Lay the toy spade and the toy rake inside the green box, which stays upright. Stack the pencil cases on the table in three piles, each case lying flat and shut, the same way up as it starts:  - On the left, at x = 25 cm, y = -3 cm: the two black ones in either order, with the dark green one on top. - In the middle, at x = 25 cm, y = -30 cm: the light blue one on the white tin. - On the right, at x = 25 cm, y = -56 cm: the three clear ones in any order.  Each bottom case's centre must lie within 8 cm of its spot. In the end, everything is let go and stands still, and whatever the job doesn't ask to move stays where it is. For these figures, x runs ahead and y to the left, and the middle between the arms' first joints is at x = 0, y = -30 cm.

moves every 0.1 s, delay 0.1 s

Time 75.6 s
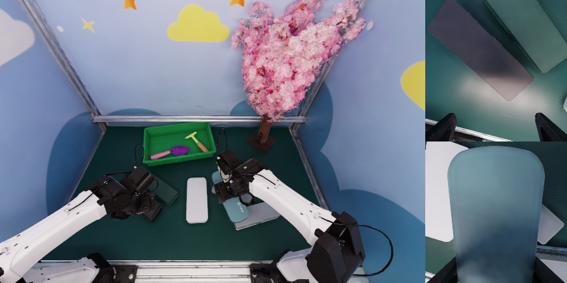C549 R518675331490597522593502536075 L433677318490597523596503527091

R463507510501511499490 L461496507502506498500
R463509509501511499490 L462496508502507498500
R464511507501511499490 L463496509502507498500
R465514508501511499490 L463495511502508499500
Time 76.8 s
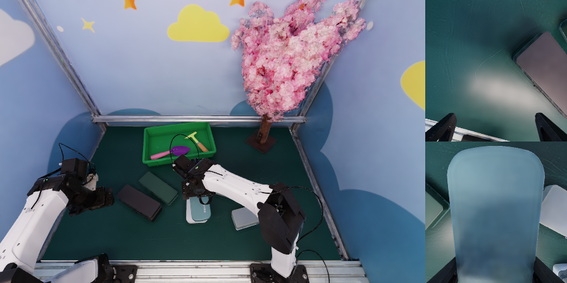C549 R488684335494597523599502517075 L395678322492598519595502531091

R493516506502505499490 L488489512506507500500
R497516505502504498490 L488488512506506500500
R498518505502504498490 L486488512506504500500
R500521503501503497490 L487489511506504501500
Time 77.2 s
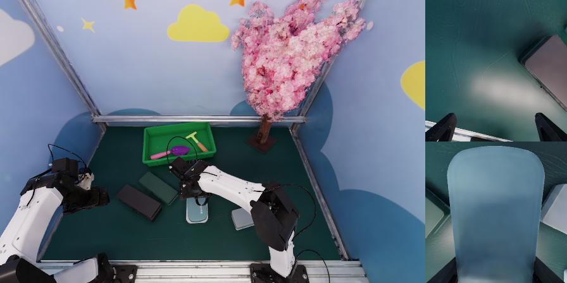C549 R486687336494597523599502513075 L391677322493598519596501528091

R501522502501503496490 L489489511506504501500
R503523501500502496490 L489489511506503501500
R504525500500502495490 L489488512506503500500
R504524499500502495490 L489489512506503500500
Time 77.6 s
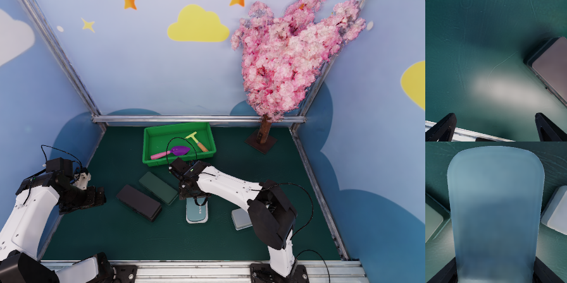C549 R485689337494597524599503512075 L388677322493598518596501527091

R504521499500502496490 L492489511506503500500
R503518499500502496490 L495489511506503501500
R503516499500501496490 L497489511506503501500
R503515499500501496490 L497489511506502501500
